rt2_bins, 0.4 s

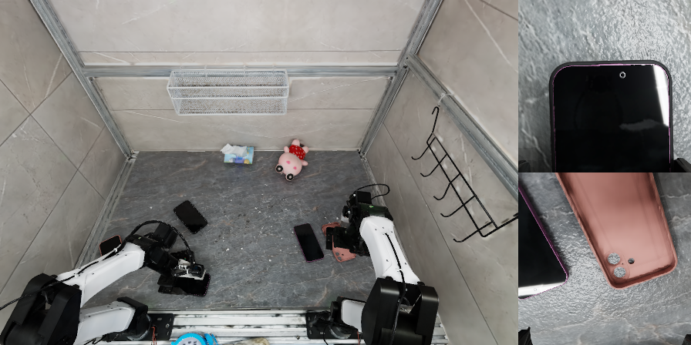R 207 -341 99, 7 1 -100, -17 -99 -2, 91. L 137 179 21, -10 -42 -90, -98 19 2, 91. Camera -117 -57 888, 64 -1 -77, -1 -100 0

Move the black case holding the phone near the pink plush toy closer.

0 124 150 126 125 129 147 18 126 131 137 131 132 129 0
